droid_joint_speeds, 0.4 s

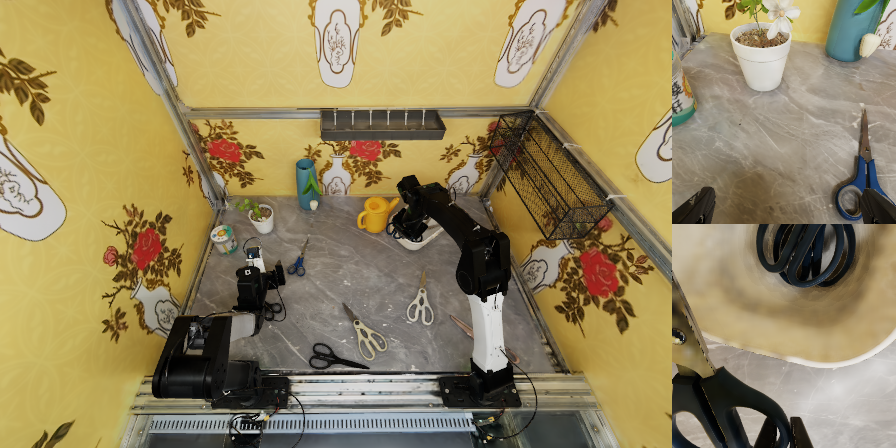R joints 17 128 118 -69 -1 61, 460 -156 111, 17 8 -98, -67 -72 -17, 7. L joints -2 79 14 42 -4 -5, 352 310 96, 92 5 -39, 7 -100 5, 87. Camera -126 69 888, 63 1 -77, 0 -100 -1

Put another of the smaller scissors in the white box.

[-0.24, 0.24, 0.40, -0.15, -0.02, -0.16, 1.00, 0.00, 0.00, 0.00, 0.00, 0.00, 0.00, 0.00]
